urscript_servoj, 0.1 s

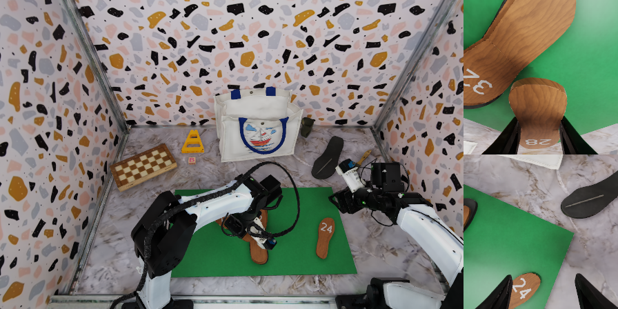R joints -2 66 41 -29 -17 -20, 300 -262 140, 58 27 -77, 43 -90 0, 68. L joints -52 106 78 -64 -10 79, 225 66 82, 11 14 -98, -75 66 1, 40. Camera -139 95 883, 64 -1 -77, -3 -100 -1
servoj([-0.0293, 1.1495, 0.7232, -0.5033, -0.2959, -0.3562]) # right
rq_move(65) # right
servoj([-0.9047, 1.8545, 1.3554, -1.1204, -0.1719, 1.3859]) # left
rq_move(143) # left

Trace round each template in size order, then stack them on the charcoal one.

rq_move(62) # right
servoj([-1.0181, 1.8114, 1.3209, -1.0158, -0.2389, 1.7048]) # left
rq_move(255) # left
